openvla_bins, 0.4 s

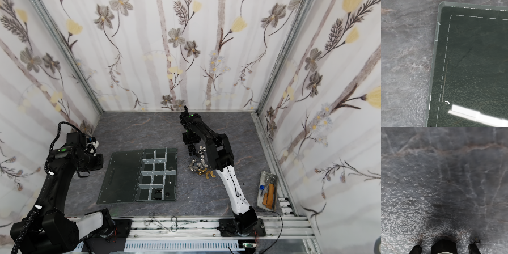R 5 103 1045, 0 56 83, 99 -14 9, 36. L -438 182 793, -5 36 93, 99 -13 10, 20. Camera 887, 0 -64 -77

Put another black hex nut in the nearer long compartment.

128 128 127 128 128 128 101 128 128 128 128 128 128 54
